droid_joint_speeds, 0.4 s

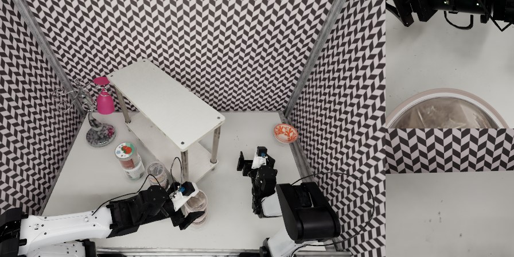R joints 4 91 14 68 5 2, 377 -297 127, 98 -3 -18, -4 -100 0, 90. L joints -66 71 37 9 -1 0, 159 -52 185, 36 -82 -44, -91 -41 1, 80. Camera -107 -48 883, 64 0 -77, 0 -100 -1

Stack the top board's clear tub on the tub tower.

[0.00, 0.00, 0.00, 0.00, 0.00, 0.00, 0.00, 0.00, 0.01, -0.03, 0.02, 0.00, 0.00, 0.56]
